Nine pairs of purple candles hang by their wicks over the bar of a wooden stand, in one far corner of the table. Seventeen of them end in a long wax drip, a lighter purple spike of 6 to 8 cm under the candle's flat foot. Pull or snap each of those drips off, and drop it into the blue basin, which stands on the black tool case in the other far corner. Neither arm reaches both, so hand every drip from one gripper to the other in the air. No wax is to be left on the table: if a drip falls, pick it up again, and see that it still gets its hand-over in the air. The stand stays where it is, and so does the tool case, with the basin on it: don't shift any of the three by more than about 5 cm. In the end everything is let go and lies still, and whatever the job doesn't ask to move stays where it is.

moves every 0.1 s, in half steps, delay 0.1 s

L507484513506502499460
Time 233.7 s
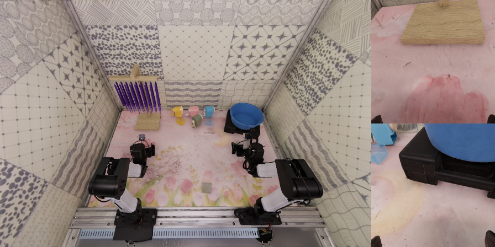C551 R585703377491542590600504508094 L433707375482545587598514513093

L511468524512504498460
L521442547525510493460
L527416566539514490468
L534398581552520486477
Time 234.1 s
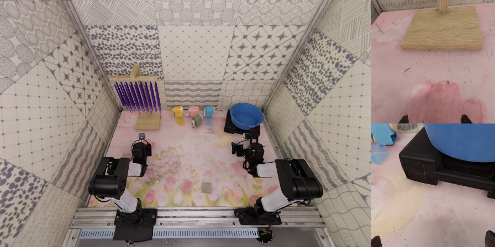C551 R585703377491542590600504508094 L433703378484541590598513512038

L539392584558524485492
L540390580558524485500
L539386574556522485500
L530398559544516487500
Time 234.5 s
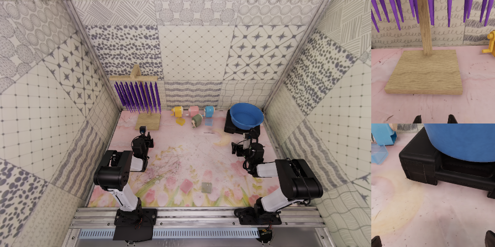C551 R585703377491542590600504508094 L439692390495520598600505504023

L523416546535514489500
L517448525521510494500
L511474514511506496500
L507492507506504497500
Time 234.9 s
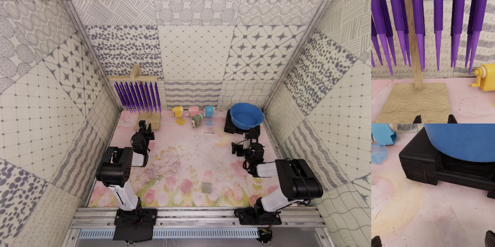C551 R585703377491542590600504508094 L441681396501504600600501499023

L505494507
L505494505
L505494505
L505494505
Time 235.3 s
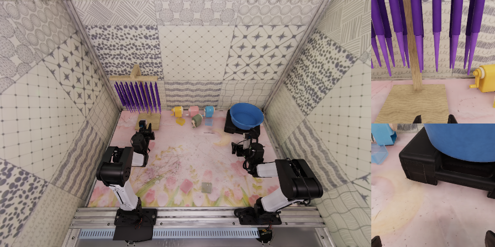C551 R585703377491542590600504508094 L442680396502503600600501498023

L503494506
L500496502
hold
hold
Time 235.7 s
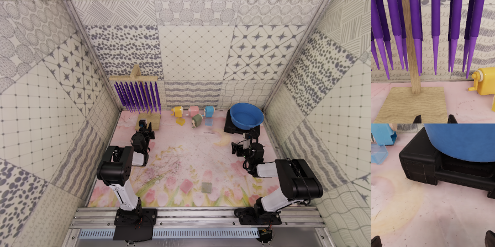C551 R585703377491542590600504508094 L442680397502502600600500498023

hold
hold
R494486501500500500460 L515502515
R490474500500500500460 L530502531
R480450500500500500460 L553502563
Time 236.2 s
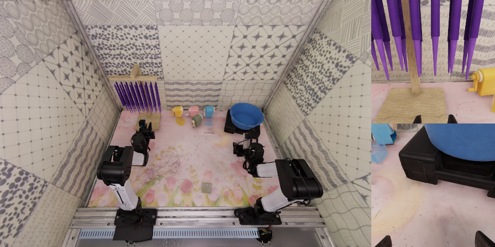C551 R585703376491543590600504508065 L443679398503501600600500497023

R468424504504500501474 L567506585
R451406508507496503483 L560512600494494499500
R442408503507492503500 L547518605492490500500
R431416499507482505500 L521524586490490502500
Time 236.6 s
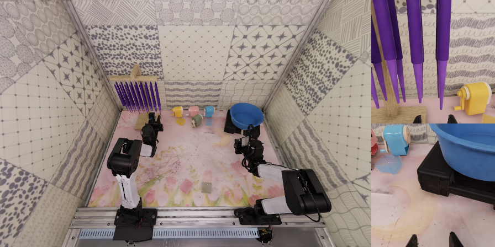C551 R578692377487539591599504512029 L455677412506497600600499494023

R424420496510472508500 L505528568488490502500
R418424498512466510500 L495530536488492502500
R410420497516458511500 L493526518488494502500
R402418497521454512500 L493522503490496502500
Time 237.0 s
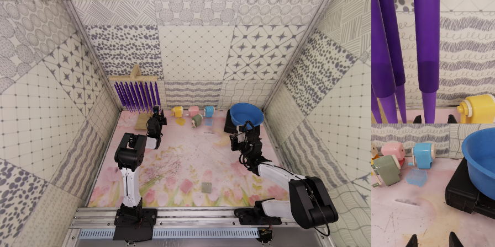C551 R567682377475535590597506525029 L458678423504498600600499496023

R400416497525450512500 L492518502492496502500
R398416497527448511500 L494514501494496501494
R396414502531448512500 L494514501494496501494
R393418502531448512500 L496512501494496501480
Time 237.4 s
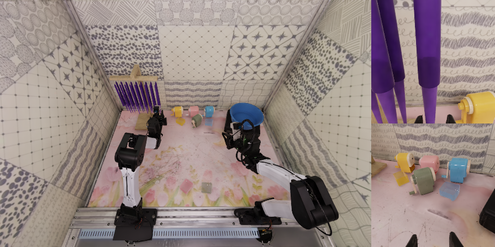C551 R554674377454527584588508546029 L458679423504500600600500496019

R390420501531448512500 L496508503496498501483
R384420502531448512500 L498504502498498500495
R380418503533448514500 L498504500
R382426502531450514500 L500514500
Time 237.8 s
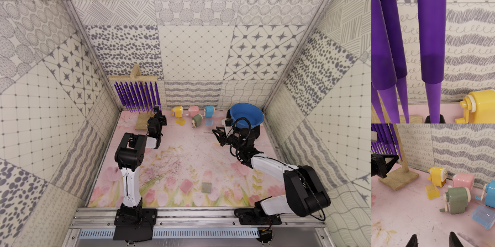C551 R538667378433516573574507567029 L458680423502502600600500498004

R386432502529456513500 L500524500
R401442503524466510500 L503532485
R413448505522474508500 L505540471
R436458504518484507500 L520538433496506501497
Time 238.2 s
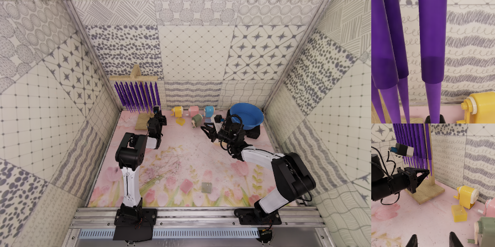C551 R521662380419507559559504581029 L457680423502499600600500498004

R454470505513492506500 L534536402492512502497
R472476503509496504500 L567518383490534502497
R484476503509498502500 L590452387506550499497
R491476504509500502500 L604406407519564492497
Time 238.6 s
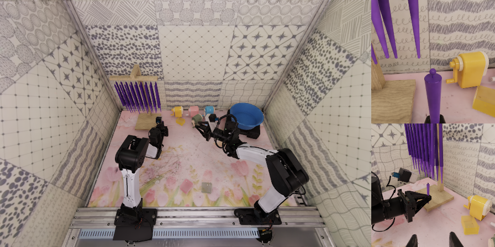C551 R515660380416504554554502584029 L462692408509511599600501491004

R493476503509500502500 L614406417519572492497
R493478503507500503500 L620428426515578493497
R493478503507500503500 L624446425509580496497
R494480503507500503500 L632454426506582499497
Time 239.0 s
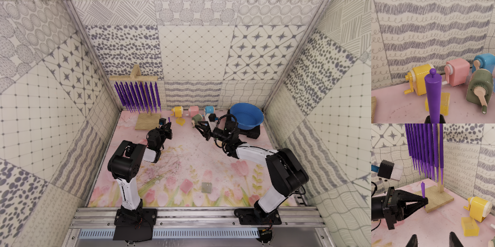C551 R514659380416503554554502584029 L477681399539504592592499461004

R496488503 L636452425504582499497
R498496502 L633444431506576499497
L626438437507568497497
L600444446508552498497
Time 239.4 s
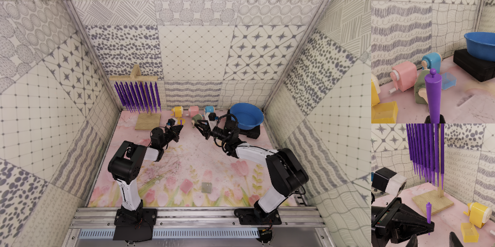C551 R513657380416501554554500584029 L497678391570505572572497431004

L577454455506540499497
L543468469506524499497
L522472479506516499497
L509476484506510499497
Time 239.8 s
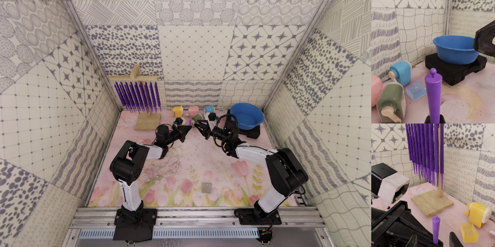C551 R513657380416501554554500584029 L508675386581504558558496419004

L506474489508508498497
L504474489508506498497
L504472491508504498497
L502472491508504498497
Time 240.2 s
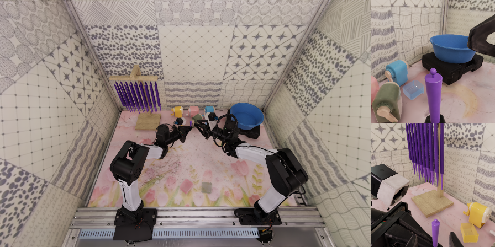C551 R513657380416501554554500584029 L508675385582504557557496418004

L503474493508502498497
L501478496508502498497
L502488498
hold
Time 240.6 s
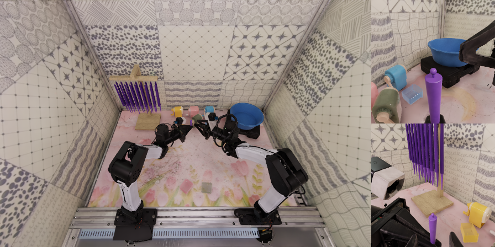C551 R513657380416501554554500584029 L509672385583502555556497417004

hold
hold
R489502506
R476504515
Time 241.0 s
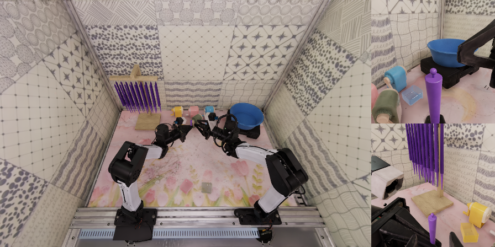C551 R513657380416501554554500584029 L509672384583502555555498417004

R460510524
R452514528
R458516526
R470514522
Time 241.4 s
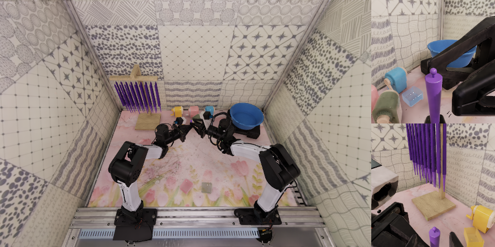C551 R507659384415501553553500585029 L509671384583501555555499417004

R486506513
R495500507
R501496504
R500496502
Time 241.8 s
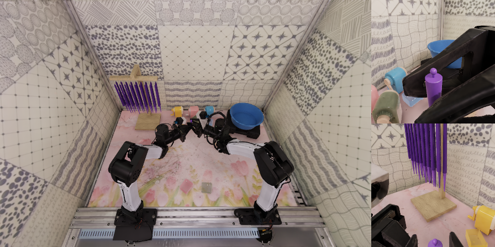C551 R504661386416502554554500584029 L509671384583501555555499417004

hold
hold
hold
hold
R500500500500500500471
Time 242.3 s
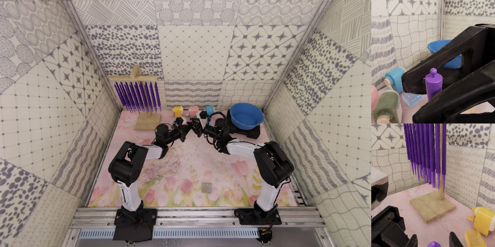C551 R504660386416501554554500584029 L509671384583501555555499417004

R500500500500500500471
R500502500500500500489
R500502498500500500492
R500502498500500500492
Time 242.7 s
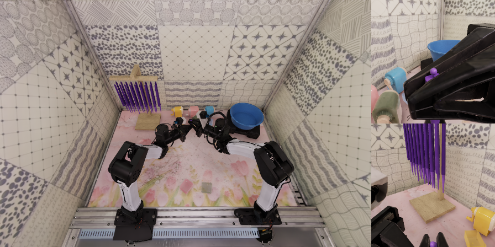C551 R504660386416501554554500584008 L509671384583501555555499417004

R500502498500500500492
R500502500 L498504498498500500519
L498504498498500500519
R520500510 L480504494498496500515
R543500522 L462504491498494500500
R585500541498506498492 L432504495500482500500
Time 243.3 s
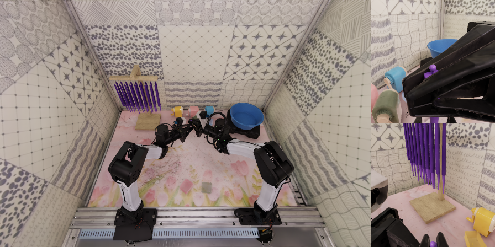C551 R504660386416500554554500584008 L508672384583502555555498417022

R620500554495512497492 L406496508502468498500
R648498557491522496492 L391494525506454497500
R656498549488528492492 L387496538506446499500
R660494538484534491492 L389498548506440499500
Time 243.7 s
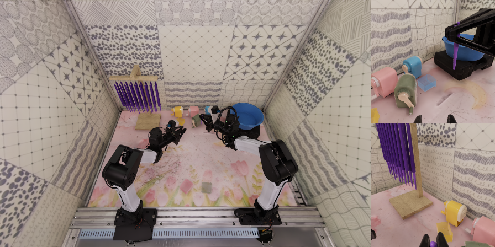C551 R524661398423502564564500577008 L496675384574504567567497426022

R662492536484538491492 L390500554506438499500
R664498536482542491492 L391500558506434499500
R667508541480546490492 L391500560506434499500
R672510544478550490492 L388510564504432497500
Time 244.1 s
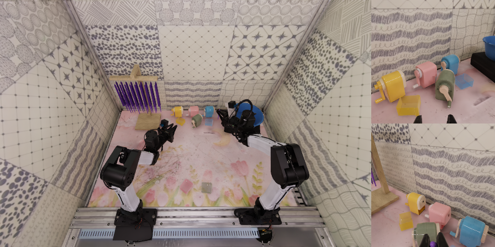C551 R550659406439508579579502561008 L482675391552503585585499448022

R672502548482552489492 L387520571500432498500
R674494548484550491492 L383528580498432498500
R674500548484548491492 L381518588502434498500
R659514545482542493492 L388512585504446497500
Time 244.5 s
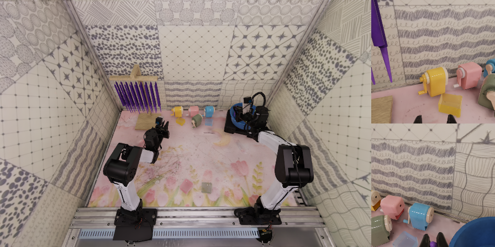C551 R577659415462516591592501538008 L467678401524503597597500476022

R645534543480536494492 L399512577502460498500
R608542530481524496492 L422512558502476498500
R579536521485516497492 L443510544500486498500
R544522508490508500492 L468514526498494498500
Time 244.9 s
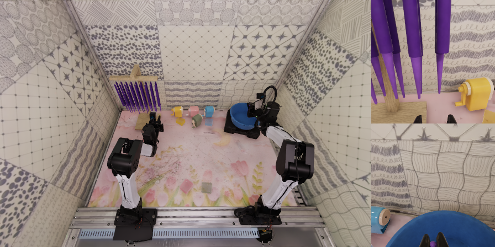C551 R598661422480522596598499521008 L454679411504501600600501496022

R523510502494504499492 L483516518
R512506498 L490516512
R509504496 L490518510
R509504496 L490518510
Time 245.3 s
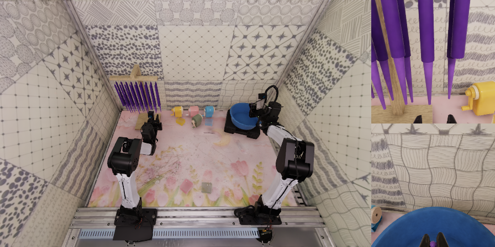C551 R601662423482524596598499519008 L452679413503500600600501497022

R509504496 L490518510
R510502498 L491516508
R508498498 L497510505
R504498499
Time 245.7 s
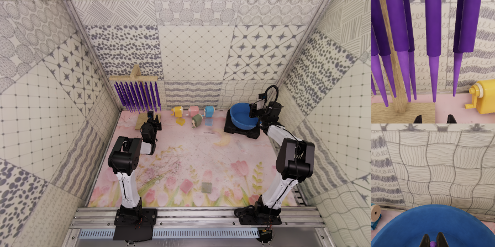C551 R602663423483525595598500518008 L450681414502502600600500498022

hold
hold
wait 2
R499518504492500500492 L502500520
R498538509485500499492 L500500541
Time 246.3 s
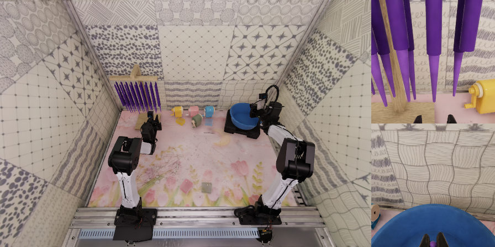C551 R603663423483526595598500518008 L450681414502502600600500498022

R497568515471500495492 L500500553
R495596517458500494492 L498504551
R495608515454500493492 L498506531
R489610508456500494492 L500508512
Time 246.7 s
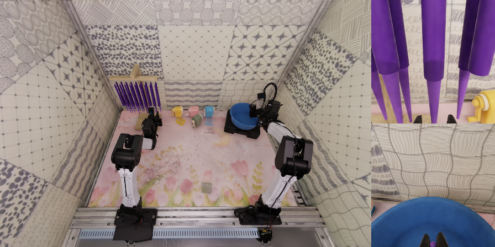C551 R604669426484536592599499517008 L450680422502501600600500498022

R488586500469498496492 L500508500
R489562496479498498492 L500506498
R491536496489498498514 L500504498500500500495
R491520498496498499514 L500504498500500500495
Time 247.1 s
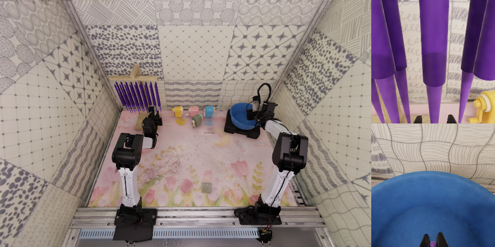C551 R604681426485550585599500517009 L450680423502502600600500498021

R492514500498498500512 L500504498500500500480
R490512500 L500504498500500500482
R480494494498498500507 L500502498500500500495
R471476487498498500507
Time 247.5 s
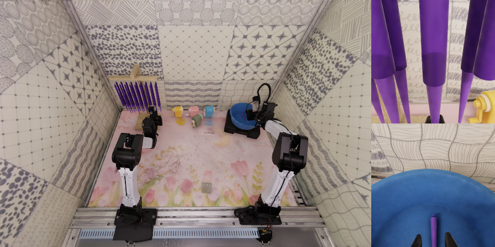C551 R604681426486550585599500517023 L450680423502502600600500498003

R445452470 L500514498
R424424456 L500522498
R397402432509490504500 L501530484
R382402417514482511500 L504538467
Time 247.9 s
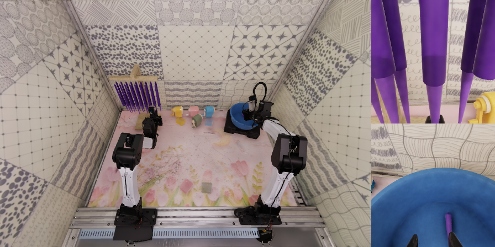C551 R596677423484552584598499520028 L450680423502500600600500498003

R376426408518472517500 L522536433494504501498
R373446411522464520500 L541534405490508502498
R363454414527454523500 L578502389494528501498
R353450416532448526500 L609432391510548498498
